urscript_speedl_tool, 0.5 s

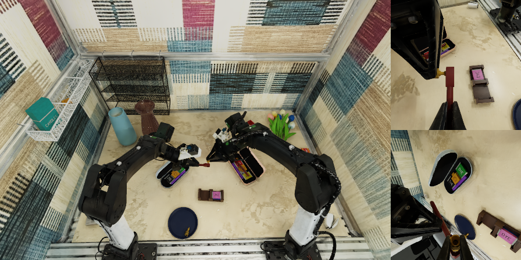R 55 713 426, -72 69 -8, 69 72 -2, 12. L -3 721 408, 83 55 -6, -14 10 -98, 7. Camera 875, -1 77 63, 100 1 0

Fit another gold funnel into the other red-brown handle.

speedl(in_tool([-0.023, -0.001, 0.008, -0.02, -0.04, -0.01]), a=5) # right
rq_move(255) # right
speedl(in_tool([0.001, -0.001, -0.001, 0.00, 0.00, 0.00]), a=5) # left
rq_move(255) # left
